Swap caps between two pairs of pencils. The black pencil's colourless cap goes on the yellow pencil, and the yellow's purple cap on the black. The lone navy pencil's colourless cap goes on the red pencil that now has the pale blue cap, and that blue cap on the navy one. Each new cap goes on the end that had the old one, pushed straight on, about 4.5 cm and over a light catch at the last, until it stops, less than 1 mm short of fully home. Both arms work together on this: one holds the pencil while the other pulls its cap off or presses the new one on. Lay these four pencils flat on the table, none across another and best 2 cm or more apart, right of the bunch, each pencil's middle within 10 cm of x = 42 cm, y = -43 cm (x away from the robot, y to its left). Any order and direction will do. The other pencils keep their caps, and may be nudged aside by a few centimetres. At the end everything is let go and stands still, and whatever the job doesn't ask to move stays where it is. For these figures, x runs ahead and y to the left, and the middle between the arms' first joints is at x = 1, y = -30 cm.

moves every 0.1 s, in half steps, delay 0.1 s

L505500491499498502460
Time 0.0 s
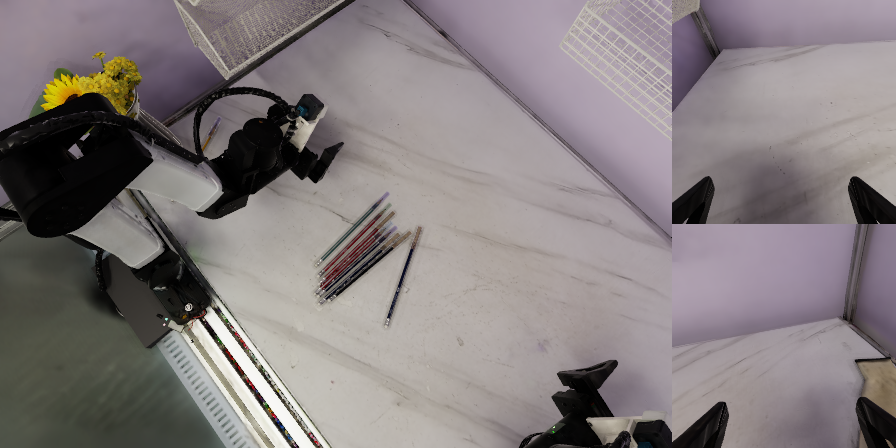C573 R607662239586515549548507413092 L495675354559541569571513431092

L508500483497498500460
L519498461494492501460
L525494443492486501477
L528490433489482501487
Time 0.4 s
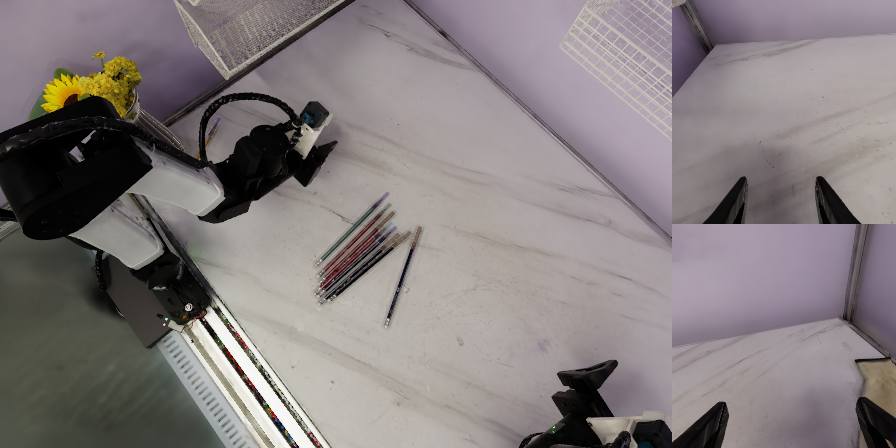C573 R607662239586515549548507413092 L498676349560543568570513430038

L526490436489476501500
L521492445487470503500
L518498443486468504500
L515500443488466506500
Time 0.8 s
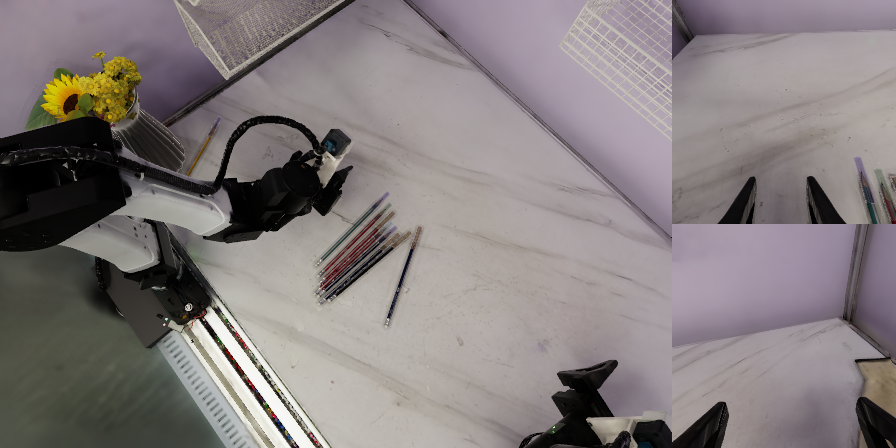C573 R607662239586515549548507413092 L505675335557548567572510431031

L513500439488466506500
L500504464492472507500
L498512465491472508500
L498514458492472509500
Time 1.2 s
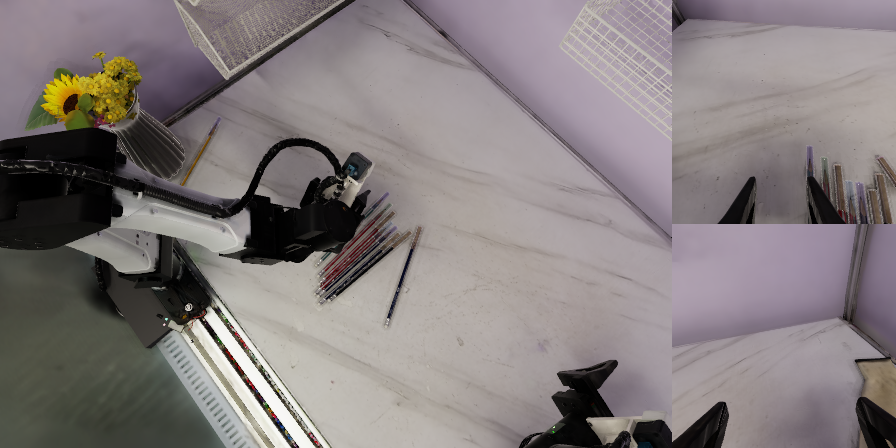C573 R607662239586515549548507413092 L511674323552552568577505437031

L513508439491472508500
L508504455495478506500
L500508462494474508500
L498514458494474511500
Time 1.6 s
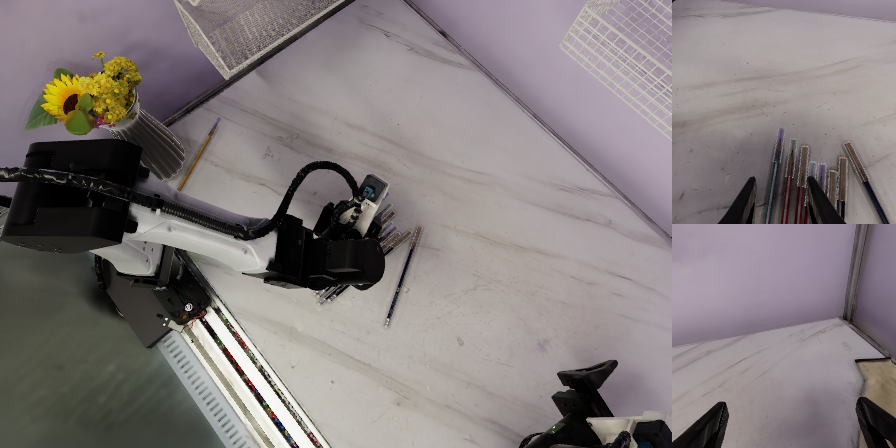C573 R607662239586515549548507413092 L516674313546558567581503442031

L511512442494474511500
L504508454498480509500
L497508459498478509500
L497510459497476510500
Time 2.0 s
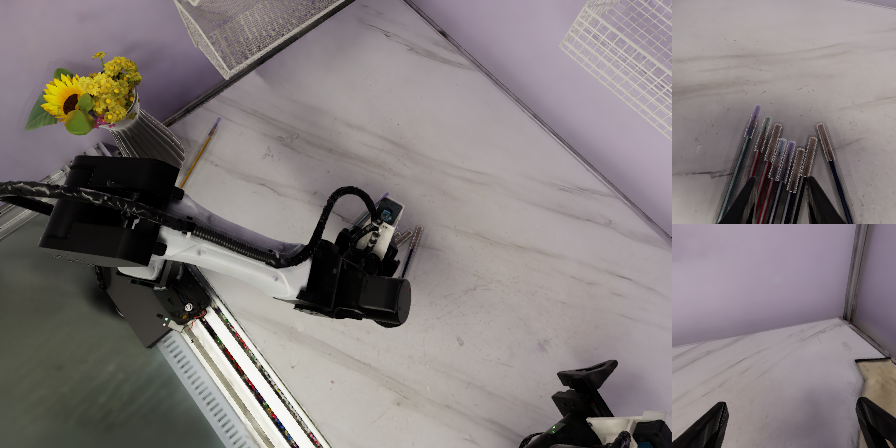C573 R607662239586515549548507413092 L521676302540563566585501448031

L511510445497476510500
L501508457500482510500
L493510464501482511500
L487510472500484513500
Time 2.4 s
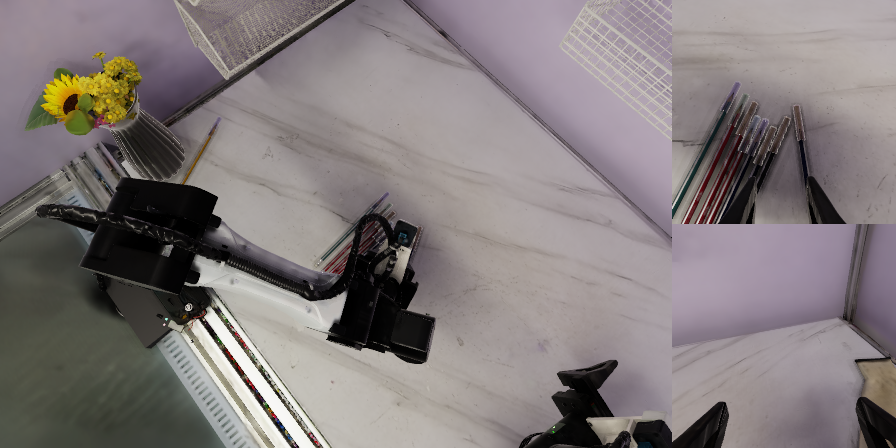C573 R607662239586515549548507413092 L526677293535566566589499454031

L497508469498484512500
L495508468498488512500
L490508474501490511500
L488508483503492513500
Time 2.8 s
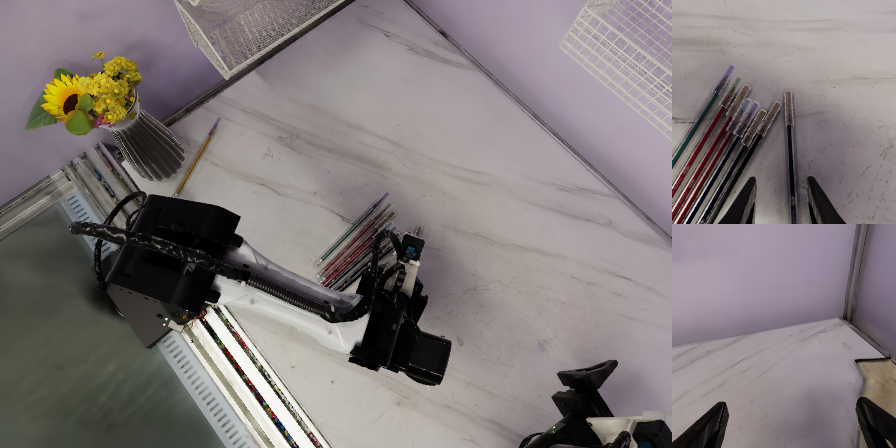C573 R607662239586515549548507413092 L528678287530569566592498460031

L485508493503494513500
L487508494504494511500
L488506493504494511500
L492506488504496511500
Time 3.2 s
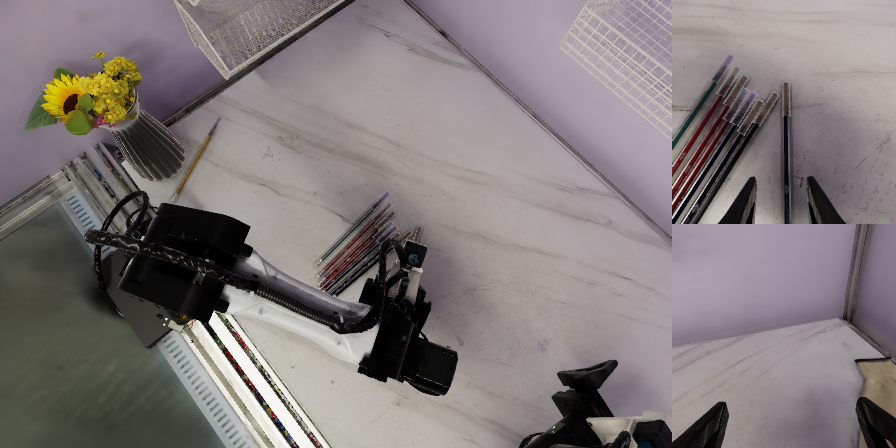C573 R607662239586515549548507413092 L529678284528570566593498463031

L492508488504496511500
L490508490504496511500
L488506496504496511500
L484504500504498511500
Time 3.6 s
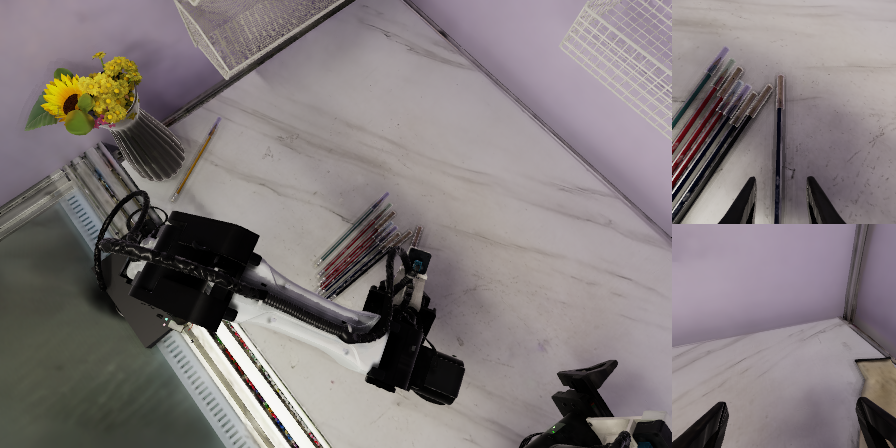C573 R607662239586515549548507413092 L530679282527571565593498464031

L483504505507498511500
L483504505507498511500
L486502504507500511500
L486502504505500509500
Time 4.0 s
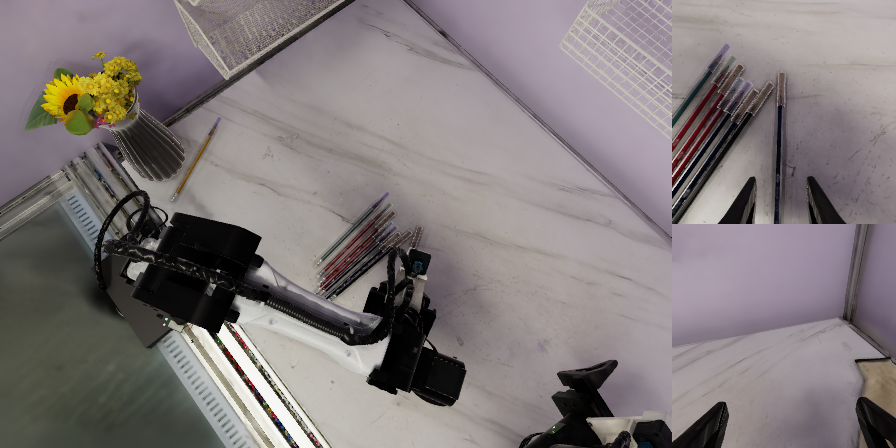C573 R607662239586515549548507413092 L530679281525572565594499465031

L489502504507500508500
L490502502505500507500
L495502503
L497498503
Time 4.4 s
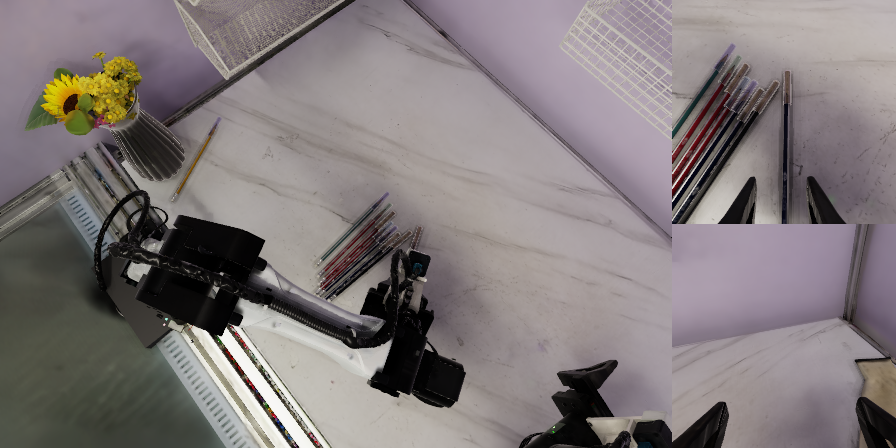C573 R607662239586515549548507413092 L528680281523571566594503465031

L500496503
L503496503
L503496503
L503496503
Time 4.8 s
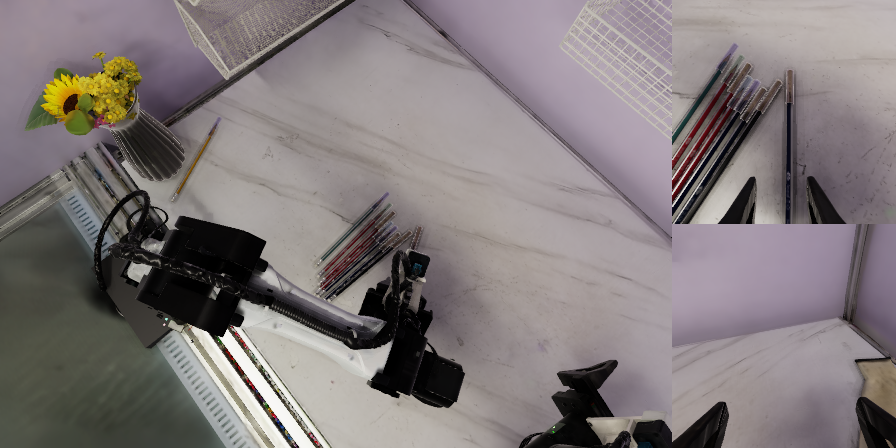C573 R607662239586515549548507413092 L528680282522571566593504465031

L503496503
L503498503
hold
L510516510
L515534517
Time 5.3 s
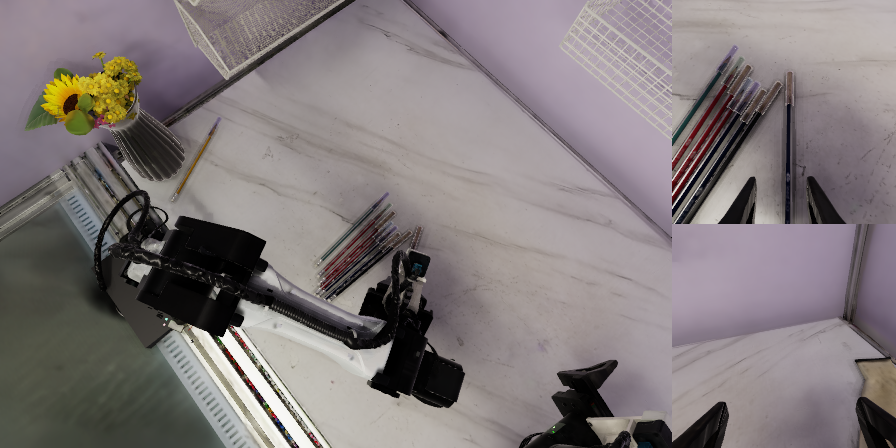C573 R607662239586515549548507413092 L528680282522571567593504465031

L514534514
L512544520500502500500
L510546523
L510544523
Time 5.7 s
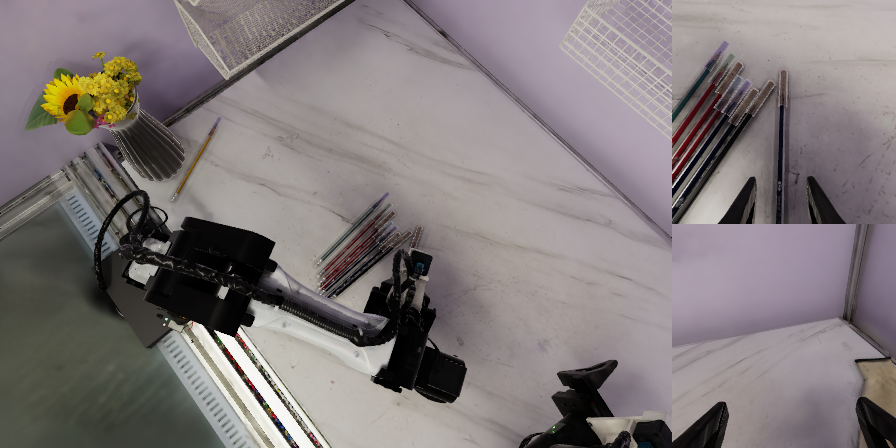C573 R607662239586515549548507413092 L530683283524571566594502465031

L511538519
L506532512
L502528510
L498530509
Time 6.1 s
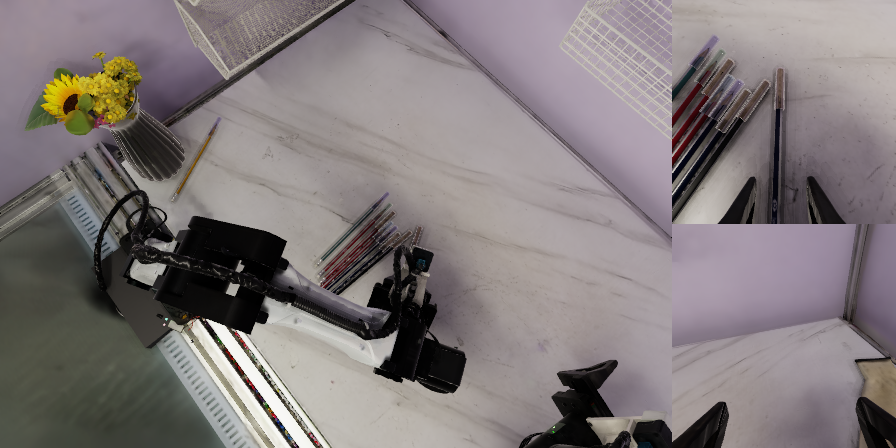C573 R607662239586515549548507413092 L532687285524571566593501465031

L495532509
L495534509
L495534509
L495530509
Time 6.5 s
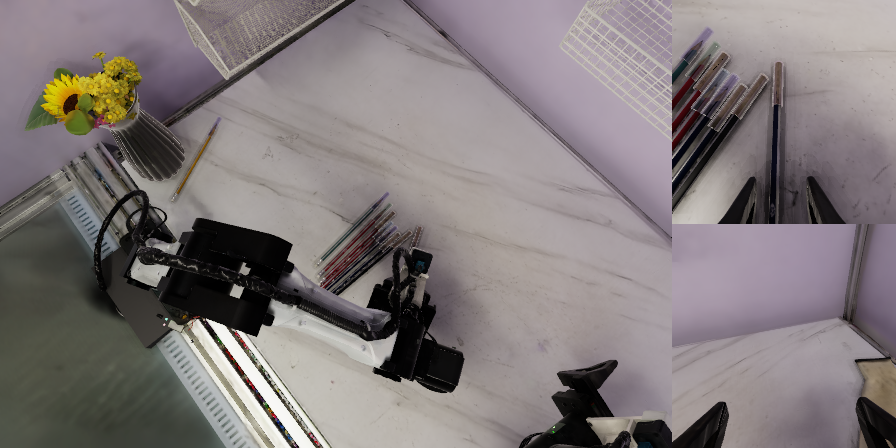C573 R607662239586515549548507413092 L532690285525571566593501464031

L495522509
L495518509
L494514508
L492514509
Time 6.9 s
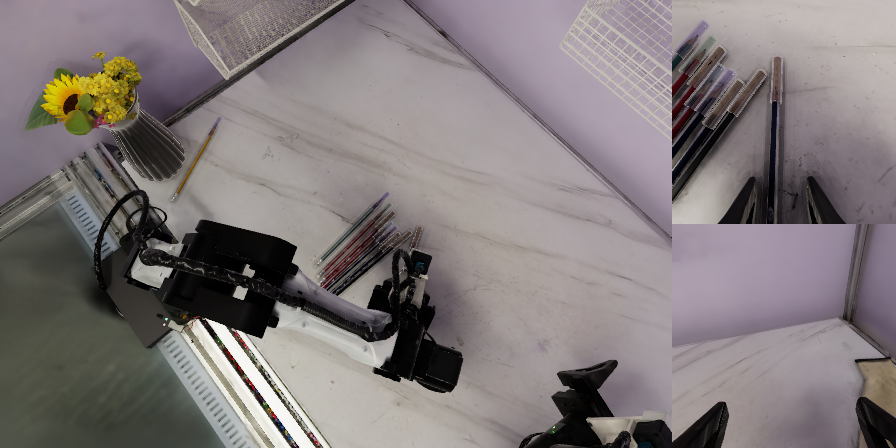C573 R607662239586515549548507413092 L532691284525571566593500464031

L492514509502502504500
L494512508
L498508506
L497508503
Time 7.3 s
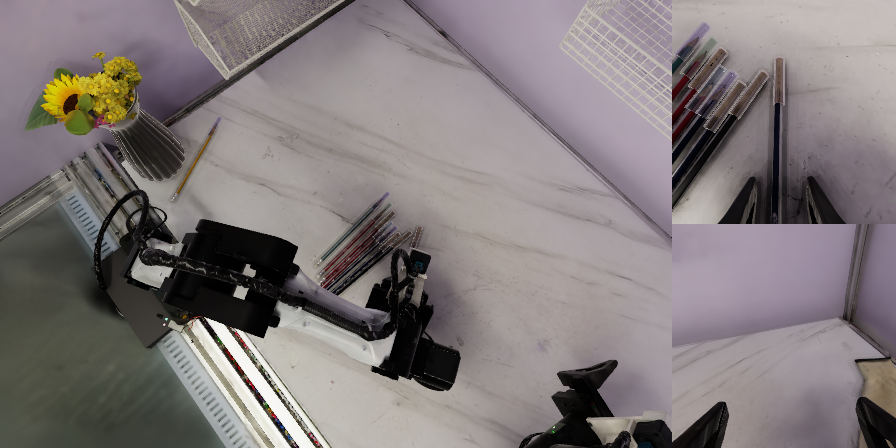C573 R607662239586515549548507413092 L532692285525570567593502463031

L496508502
L496508499
L496508499
L495508496
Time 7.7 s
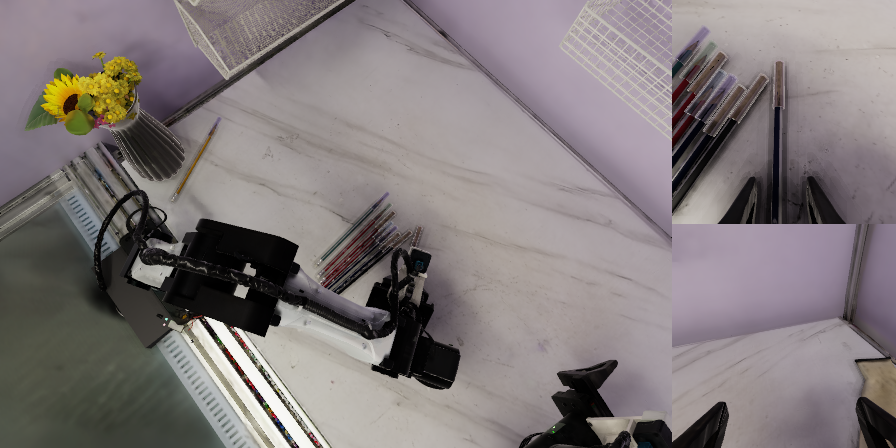C573 R607662239586515549548507413092 L532692286525569567593502463031

R500500500500500500460 L494502498496500505469
R500500500500500500460 L495498496497500503469
R499500502500498500460 L497498495496500502489
R499500502497496500475 L497498495
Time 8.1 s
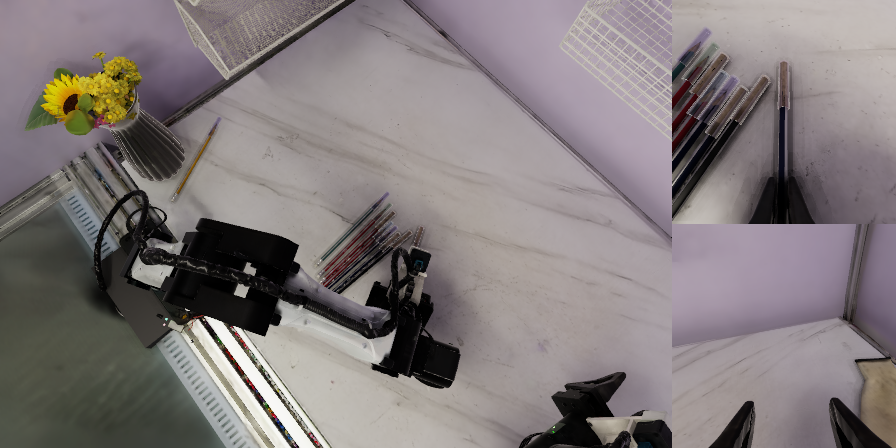C573 R607662239586515549548507413049 L532692286525569568593502463005

R496500505497492500484 L497468495
R494500508494488501500 L497438495
R495498506494488501500 L497432495
R494494508493484499500 L502410494
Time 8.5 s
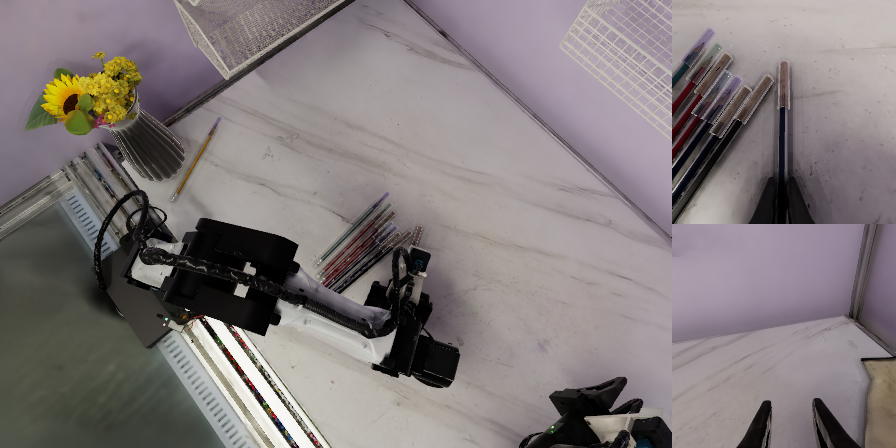C573 R606663240584517552552507415029 L531692287523570568593505463005

R490492512491480498500 L511392493497502495496
R489490517488474498500 L515392494496506492496
R487492520486470499500 L517402495498512493496
R487492520486468499500 L518424499499522494496
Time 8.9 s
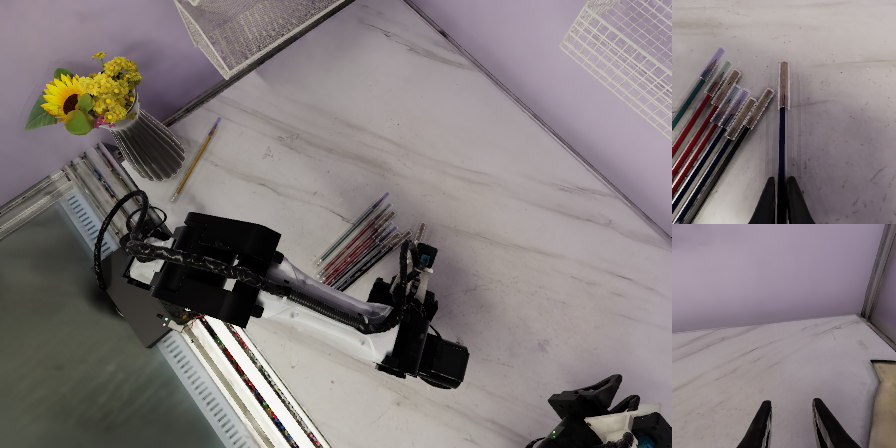C573 R605663241579520558559504419029 L531683286523571566592506462005

R486492524487468497500 L525442497499530494496
R486490527487468497500 L532454498499542492496
R487488528487466497500 L545458495498550490496
R487484526487466497500 L556456491496556486496
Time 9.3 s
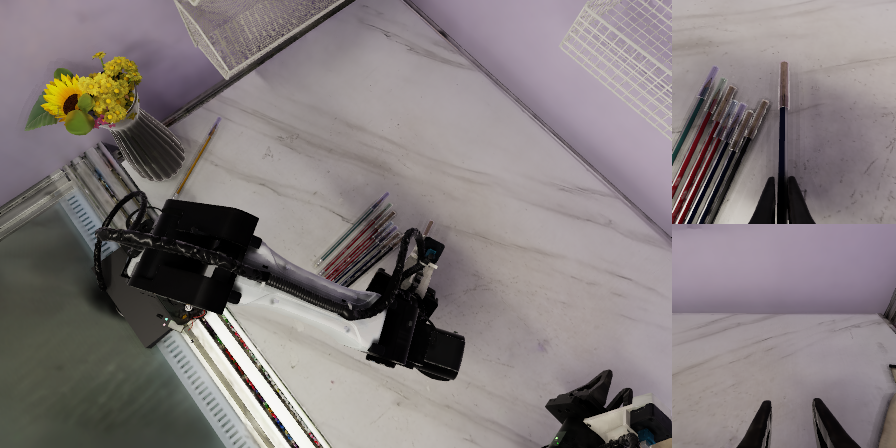C573 R603664244569526567570500428029 L531681288529572563586509450005

R488484524487466497500 L568450488495558483496
R486488524487466497500 L571446485495560481496
R483490525487466497500 L573444482495562481496
R483492525486466499500 L573444482495562481496
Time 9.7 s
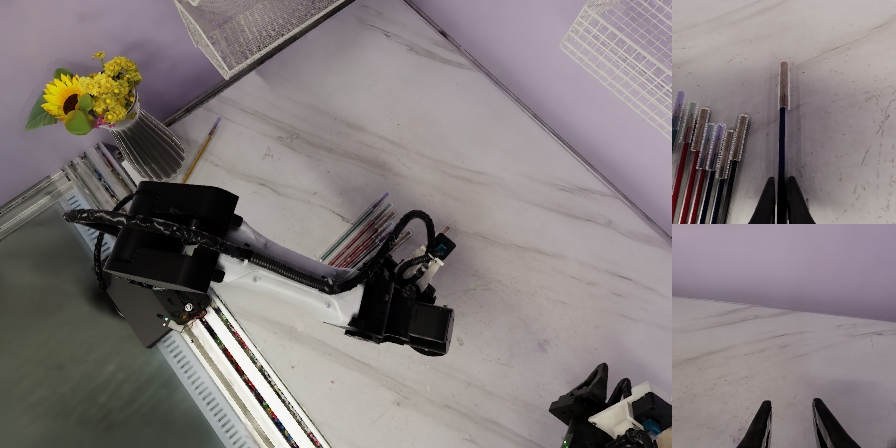C573 R602664246558530575580496440029 L535682289541575552570510429005

R484490523487466497500 L575442480495564481496
R485486522488468498500 L573440479496564479496
R484488520488468498500 L572438478495564478496
R482488519488466498500 L570434477495564478496
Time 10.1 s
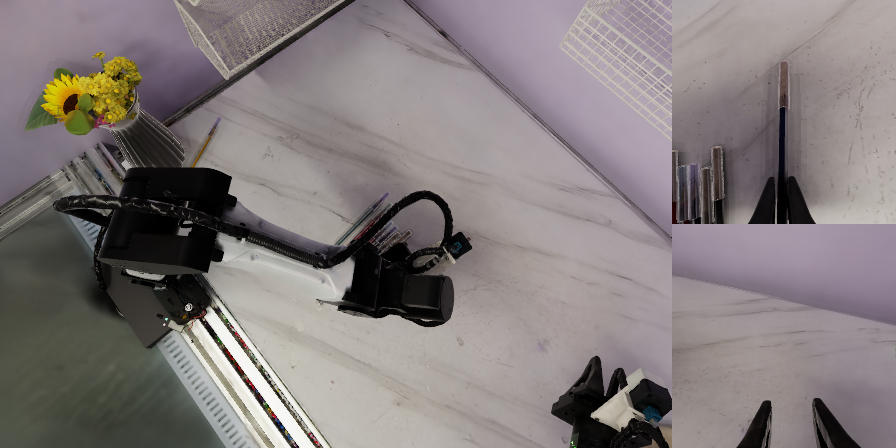C573 R600664249546536581588494452029 L540684290552577536548508413005

R482488519488466498500 L570432477495564478496
R481490518487466500500 L567432477496566476496
R479492519487466500500 L567432477496566476496
R478496518487466500500 L568434475496566476496
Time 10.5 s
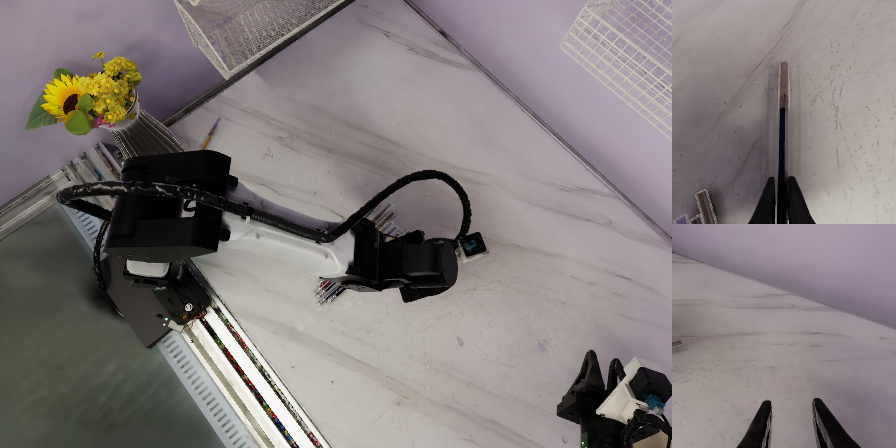C573 R599663252534541585594492466029 L545684291559579517522505403005

R479502517486466502500 L570436474495566478496
R479512514485466503500 L574436475495566478496
R479522514483466505500 L570444474496566479496
R477532512483466505500 L560452474497566482496
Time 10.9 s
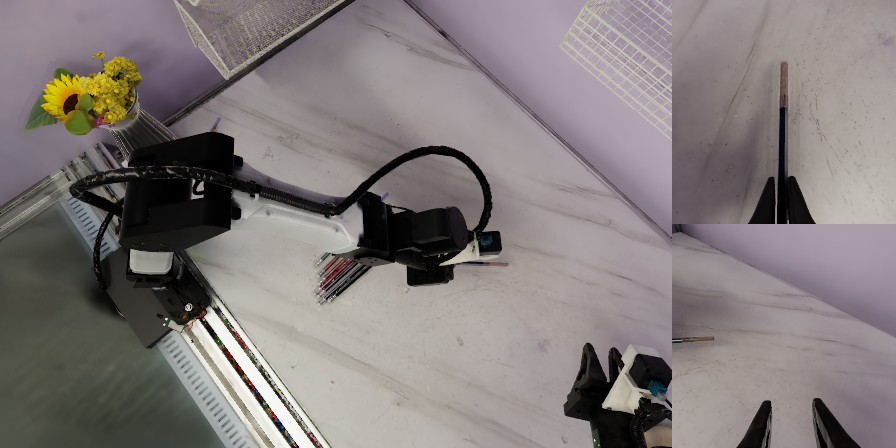C573 R597662255522545586598489481029 L552681291564577498495501400005

R476536511483466505500 L553458473497568485496
R476536511485466506500 L551460475496568486496
R474536513485466506500 L547458476496568486496
R474538513486464504500 L543460475496566486496
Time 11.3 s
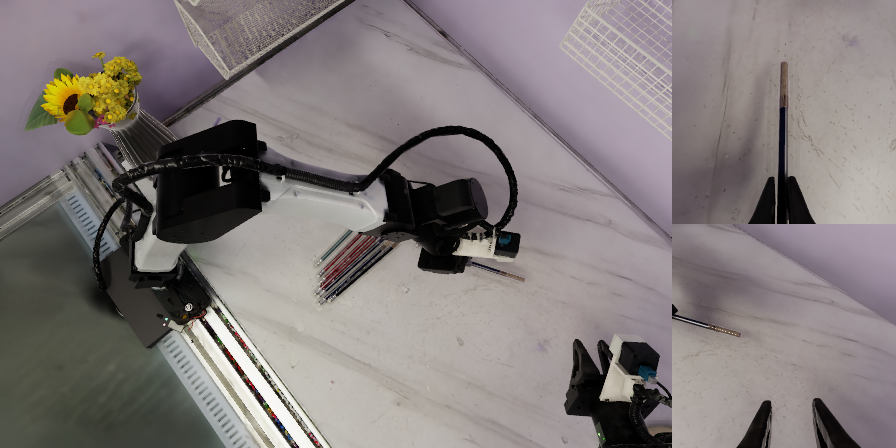C573 R596666257510552585599489496029 L559681292561576478467499406005

R472540513488464506500 L538460474496566489496
R470542512487464507500 L536462475496566489496
R469540513487464507500 L533464475495568491496
R467540515487464507500 L524478476493566492496
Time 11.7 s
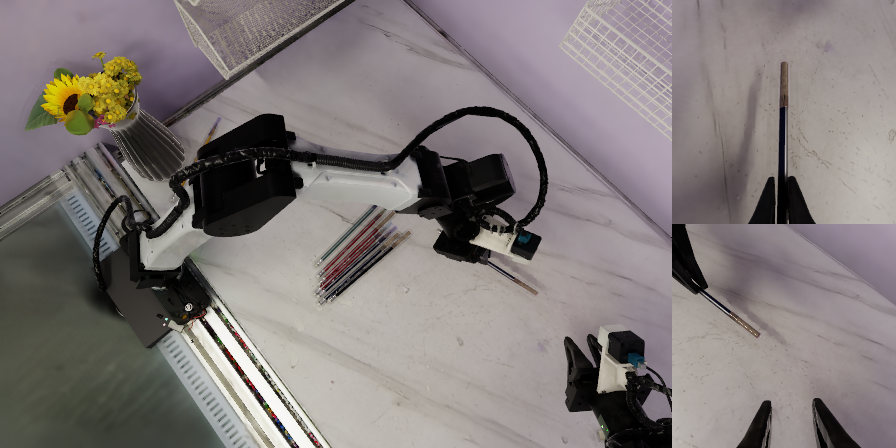C573 R595672259498558581599490510029 L566679292554575461442499419005

R465540515487464507500 L517488475494564495496
R463542511488464508500 L504508475493552497496
R461540510487464510500 L496522473493540497496
R462538508487466510500 L489526473493528497496
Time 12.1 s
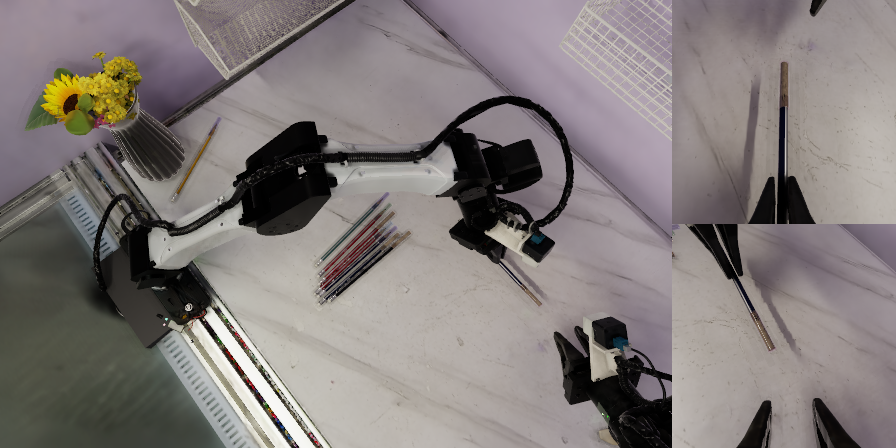C573 R594677262486564576596491525029 L570683292543574448423499436005

R462532508490468510500 L498516478492518494496
R463526504490472510500 L508500481493512489496
R463524504490472510500 L513492484494508488496
R468522505488474511500 L514492486494506488496
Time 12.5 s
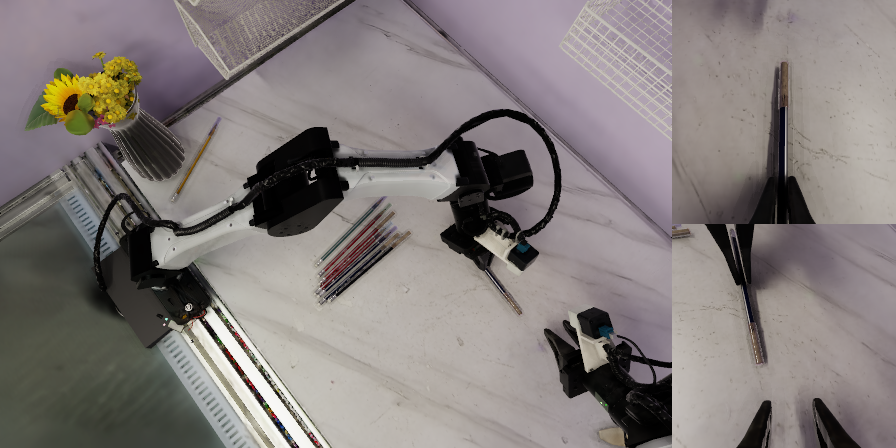C573 R592682264477567570592492538029 L568690291537575444419496442005

R469520503488476511500 L514494486495504491496
R466522501488476511500 L513498487496504492496
R466522498487476513500 L510502488496504492496
R468520498488480511500 L510504488495504493496
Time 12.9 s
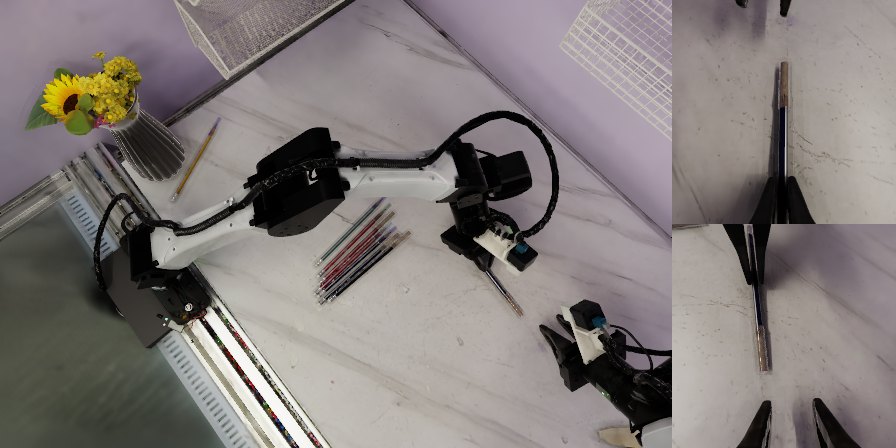C573 R591683266469569565588494548029 L568690291538573443418498443005

R470518496488482511500 L509508489497504495496
R471516492488486511500 L508510491
R475514493490490510500 L505510491
R476514491490492510500 L505508491
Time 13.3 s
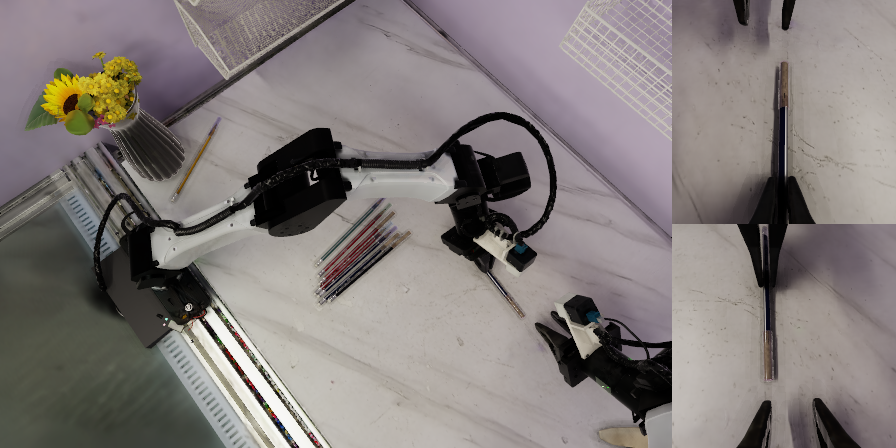C573 R590685267464571561584496554029 L569691290539572442418498443005

R478512490492494509500 L503508493
R481510492492496509500 L503506493
R481510492492496509500 L503506493
R482510493492496509500 L503506493
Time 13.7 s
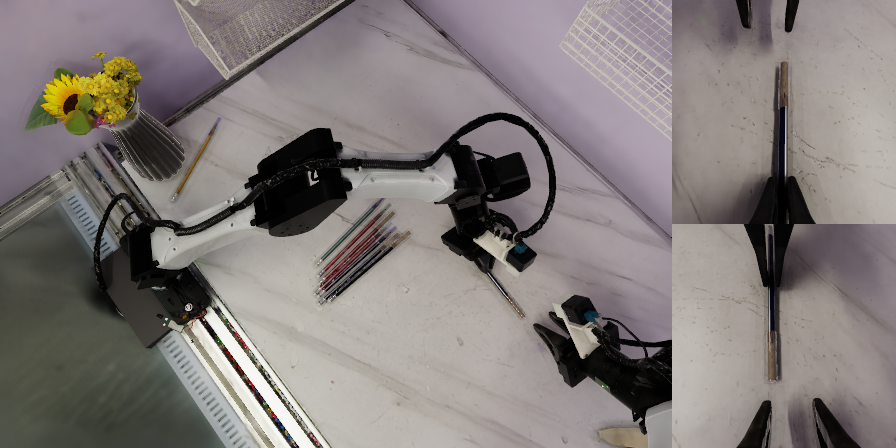C573 R589685267463571560583497555029 L569691290539571442417499444005

R484510495494498508500 L502506494
R488506496496498505500 L502504494
R493502497 L501504496
R497502497
